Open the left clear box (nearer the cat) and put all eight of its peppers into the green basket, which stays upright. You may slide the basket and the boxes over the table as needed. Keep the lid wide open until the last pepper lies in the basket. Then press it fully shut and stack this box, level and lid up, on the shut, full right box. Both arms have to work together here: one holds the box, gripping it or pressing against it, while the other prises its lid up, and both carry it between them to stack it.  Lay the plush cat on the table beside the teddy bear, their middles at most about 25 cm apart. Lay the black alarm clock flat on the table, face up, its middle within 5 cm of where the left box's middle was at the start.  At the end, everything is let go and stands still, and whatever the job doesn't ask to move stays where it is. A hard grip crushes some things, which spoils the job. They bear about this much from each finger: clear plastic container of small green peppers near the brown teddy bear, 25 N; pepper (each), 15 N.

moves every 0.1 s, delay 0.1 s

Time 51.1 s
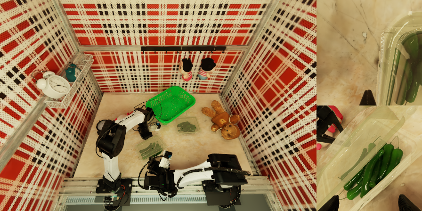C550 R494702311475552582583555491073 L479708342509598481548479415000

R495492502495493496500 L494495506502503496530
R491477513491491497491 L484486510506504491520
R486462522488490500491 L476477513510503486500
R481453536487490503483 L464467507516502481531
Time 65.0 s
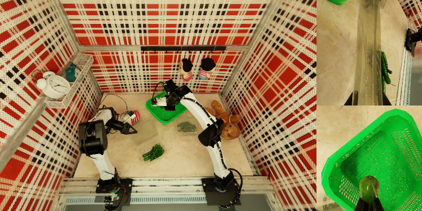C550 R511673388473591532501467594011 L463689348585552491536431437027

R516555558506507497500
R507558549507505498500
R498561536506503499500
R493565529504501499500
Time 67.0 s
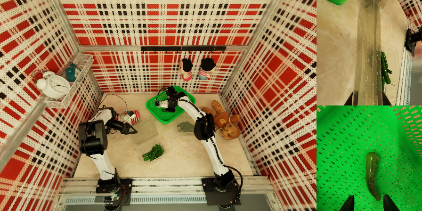C550 R518699406480592535508466594037 L463689348585552491536431437027

R478452417491487502500
R471479406486485501500
R469498405484483500500
R470506408484483499500
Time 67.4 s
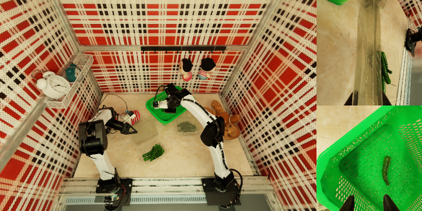C550 R511681383473593526496472596037 L463689348585552491536431437027

R473507411486483500500
R473505412487483500500
R474507413488482500500
R473510415489481499500
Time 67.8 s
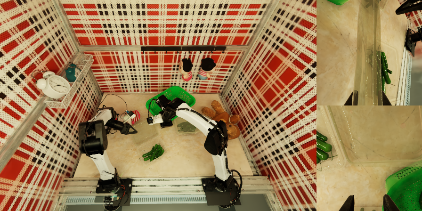C550 R502685355473596506476487596037 L463689348585552491536431437027

R478515424489483498500
R482515433491485498500
R490511453493489499500
R494506467495493500500
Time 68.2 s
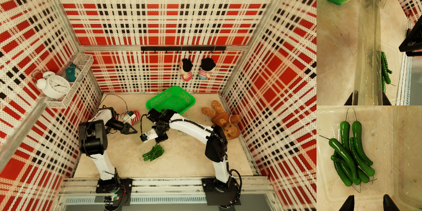C550 R494691331477597491458499591037 L463689348585552491536431437027

R497499482498496501500
R498497490
R500496492
R500496493
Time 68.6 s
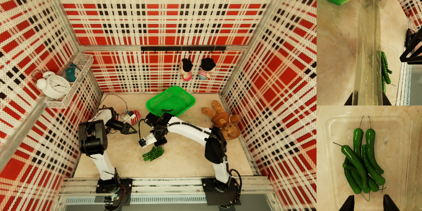C550 R493692327478597487455501589037 L463689348585552491536431437027

R500496493
R500496493
R500496494
R501497495
R500499498
hold
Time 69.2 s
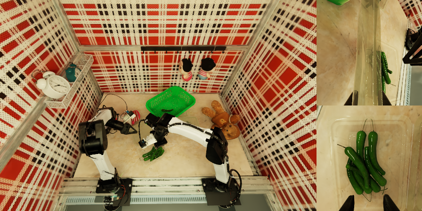C550 R493691325477596487454501589037 L463689348585552491536431437027

hold
hold
R496503500500502499495
R492505499501504497495
R478510494502504496495
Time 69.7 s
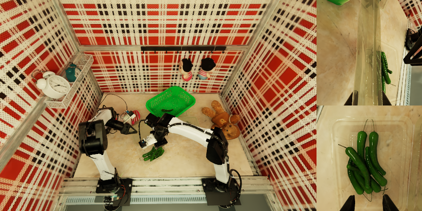C550 R493691325477596487454501589034 L463689348585552491536431437027

R465515492503504494495
R457520493503503494495
R458525494502503494500
R477535500502504494500
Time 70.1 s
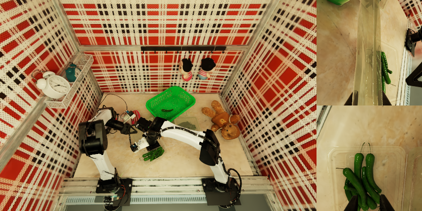C550 R480692320476596489452498588028 L463689348585552491536431437027

R492542504501505494500
R501548506501505494500
R501552507501504495500
R499551507502503496500
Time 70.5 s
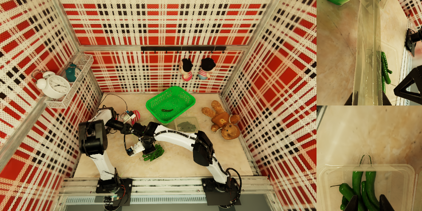C550 R477700318479597488453501588028 L463689348585552491536431437027

R498548507502503497500
R497541507502503498500
R497535507502503498500
R498531506502503497500
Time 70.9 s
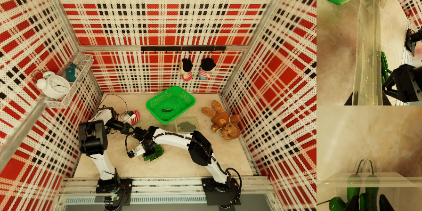C550 R477710318480597489454501589028 L463689348585552491536431437027

R499530505501503496500
R501527504501502496495
R502524503501502496495
R504520503501502495495
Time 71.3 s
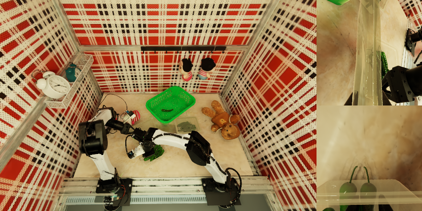C550 R476713319479597489454500589025 L463689348585552491536431437027

R504518503501502495495
R504518503501502495495
R503518503501502495495
R503516503500502496495
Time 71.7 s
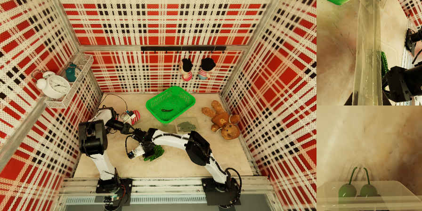C550 R476715319480597490454500589019 L463689348585552491536431437027

R503510502500502497495
R504508502500501497495
R505506501500501497495
R506497500500500496508
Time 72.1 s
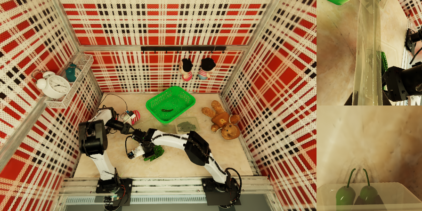C550 R476716319481598490455500589016 L463689348585552491536431437027

R507488500499500496500
R506468501499499498500
R506450501499498500500
R518439508499497502500
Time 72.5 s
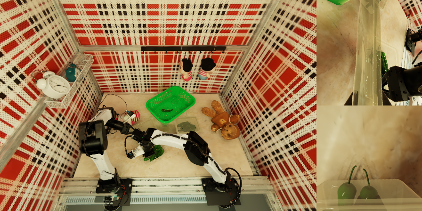C550 R477714319484598490455502589016 L463689348585552491536431437027

R532434515499497504500
R543438517499498504500
R545440520499499506500
R535452512499499506500
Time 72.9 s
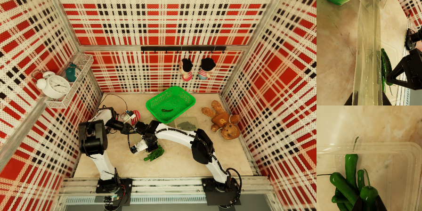C550 R484701324484598490455502590016 L463689348585552491536431437027

R525465503498497505500
R514476497498497505500
R508480494498497504500
R505479494498497505500
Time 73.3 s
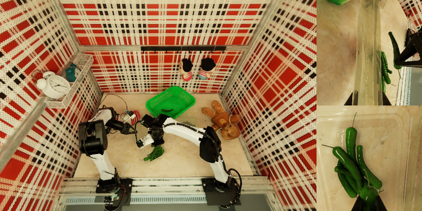C550 R491696328484598490456502590016 L463689348585552491536431437027

R503476496499498506500
R502476496499498506500
R502476496499498506500
R502478497500499506500
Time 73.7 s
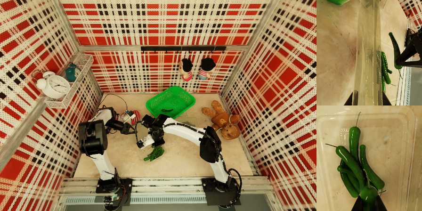C550 R492695327483598489455503589016 L463689348585552491536431437027

R502484499500499504500
R502493500
R501502500
R500505500
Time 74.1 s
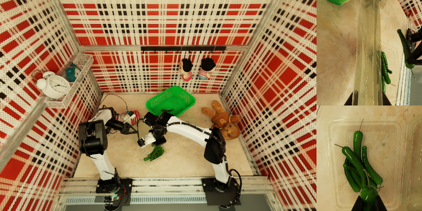C550 R492689326478597489454500589016 L463689348585552491536431437027

R500505501
R499504501
R499504501
R499504501
R499504501
R499504501
R499504501
R499503501
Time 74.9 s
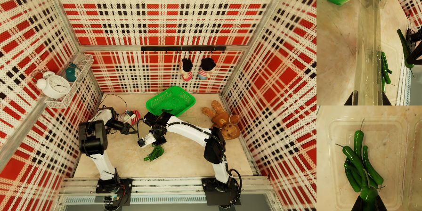C550 R492690326479597488454501589016 L463689348585552491536431437027

hold
hold
R499498501
hold
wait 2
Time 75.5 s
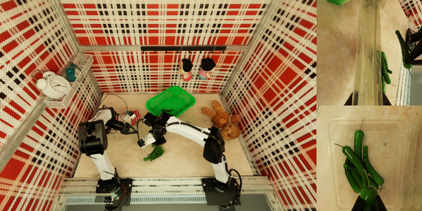C550 R492691326480597488454501589016 L463689348585552491536431437027

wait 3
R503497506502502500500
R505494513503503500500
R511486530506507502500
R515477545508510503500
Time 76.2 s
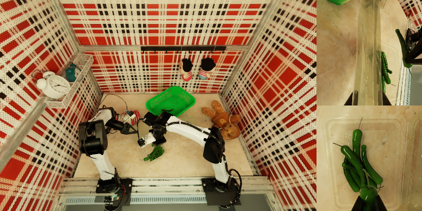C550 R492690328479597489455500589016 L463689348585552491536431437027

R521470562511513504500
R524464572514515505500
R527469578515516504500
R528477580515515503500
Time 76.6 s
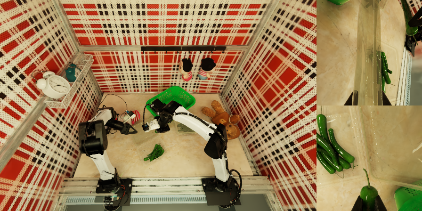C550 R498679348472596504470487595016 L463689348585552491536431437027

R528490583515514502500
R527498584515514501500
R525505586517513501500
R523508589518512502500
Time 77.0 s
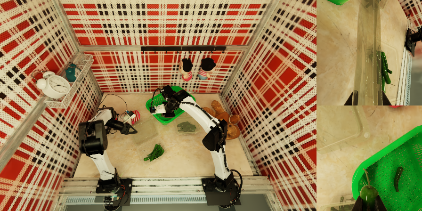C550 R508675375471593523488473596016 L463689348585552491536431437027

R522515588519511502500
R520520589519510502500
R514532576517507501500
R507540565515505502500
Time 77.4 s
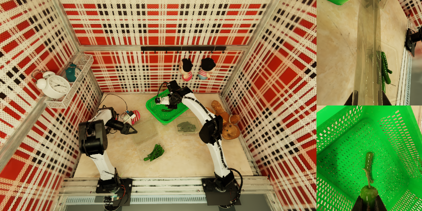C550 R517682401474588539501460592016 L463689348585552491536431437027

R499548547511503501500
R494555536509501501500
R491559527506500500500
R491560522505500500500
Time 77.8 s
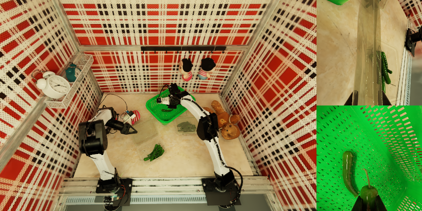C550 R519698413476586546505454589016 L463689348585552491536431437027

R493546519505500500500
R495532515505500500500
R496515512505500501522
R496505509505500501522
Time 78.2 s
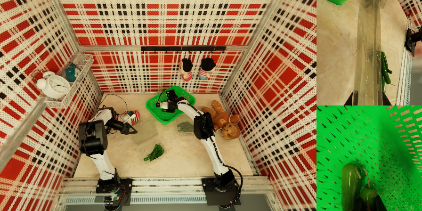C550 R517713417476586546504454589020 L463689348585552491536431437027

R498503506503500500512
R499506502
R502500499
R503494497500500498500
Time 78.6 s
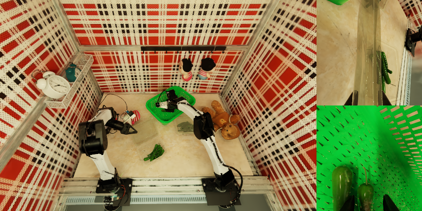C550 R517713418475584547505452588037 L463689348585552491536431437027

R505474491
R507454486499500499500
R506425477500499500500
R502399471502498503500
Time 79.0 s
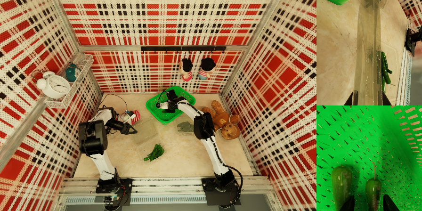C550 R518712415477587543504457590037 L463689348585552491536431437027

R491400452500495504500
R481416432496492505500
R472449411489488503500
R468479399483486501500
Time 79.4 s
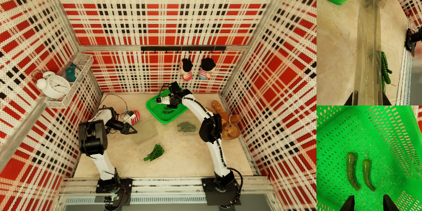C550 R517685402473587542501457590037 L463689348585552491536431437027

R470497398481485499500
R473502401481486499500
R475501404483485499500
R475498405484484500500
